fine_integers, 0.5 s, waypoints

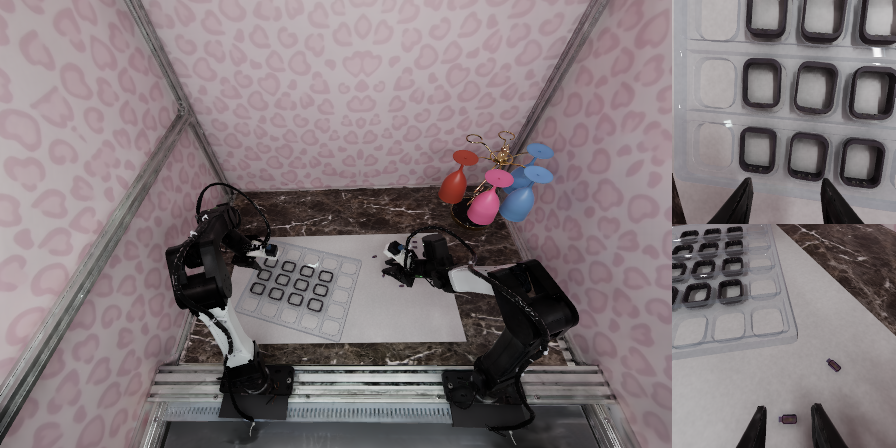R 331 -74 62, 32 78 -54, 92 -39 0, 32. L 341 349 74, 1 -34 -94, -98 17 -7, 48. Camera -117 36 887, 60 6 -79, 4 -100 -5
33081,-7355,6243,-19727,-13093,-10740,3176,34139,34908,7383,18549,-22309,4041,4791

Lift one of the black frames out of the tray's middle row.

33108,-7354,6260,-19688,-13085,-10703,2979,32560,34612,7509,17997,-22041,3237,4814
